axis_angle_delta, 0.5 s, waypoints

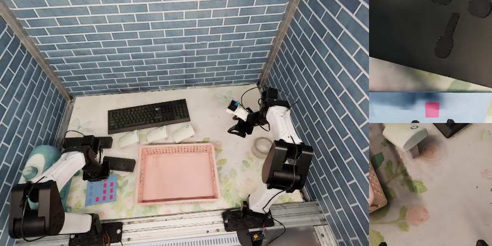R 361 -297 161, 33 58 -75, 87 -50 0, 73. L 219 300 31, 1 0 -100, 9 -100 0, 23. Camera -119 -46 904, 57 -4 -82, -9 -100 -1

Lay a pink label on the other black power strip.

right position: 0.0 0.0 0.0
left position: -0.1 0.0 -1.9; rotation: 0.46 0.86 -0.23 0.8; gripper: 2.4
